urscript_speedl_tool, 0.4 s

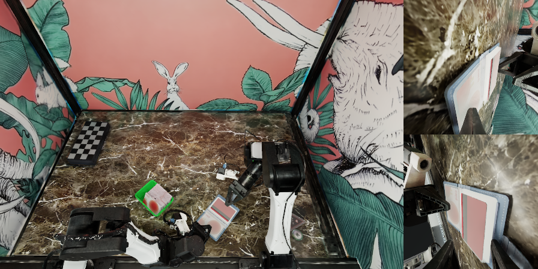R 117 847 356, -59 59 -55, 38 80 46, 45. L 31 863 263, 59 52 62, 35 -85 39, 0. Camera 881, 1 77 63, 100 -1 0

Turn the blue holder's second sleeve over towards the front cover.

speedl(in_tool([0.001, -0.001, 0.005, 0.00, 0.00, 0.00]), a=5) # right
rq_move(134) # right
speedl(in_tool([-0.001, 0.000, -0.001, 0.00, 0.00, 0.00]), a=5) # left
rq_move(255) # left
